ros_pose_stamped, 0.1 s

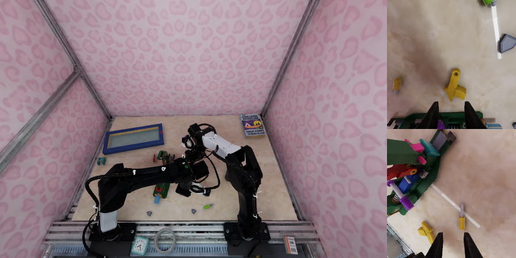R 317 -47 87, -8 39 -92, 55 -75 -37, 26. L 178 -31 67, 8 2 -100, -93 35 -7, 33. Camera -114 -80 884, 64 1 -77, 0 -100 -2
right_pose: {position: {x: 0.3167, y: -0.0470, z: 0.0874}, orientation: {x: -0.934, y: -0.293, z: -0.018, w: 0.202}}
right_gripper: {position: 0.0262}
left_pose: {position: {x: 0.1777, y: -0.0307, z: 0.0674}, orientation: {x: -0.570, y: 0.820, z: -0.017, w: 0.039}}
left_gripper: {position: 0.0330}

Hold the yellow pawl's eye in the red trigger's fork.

right_pose: {position: {x: 0.3166, y: -0.0468, z: 0.0876}, orientation: {x: -0.934, y: -0.293, z: -0.018, w: 0.202}}
right_gripper: {position: 0.0270}
left_pose: {position: {x: 0.1724, y: -0.0288, z: 0.0581}, orientation: {x: -0.528, y: 0.846, z: 0.032, w: 0.065}}
left_gripper: {position: 0.0334}
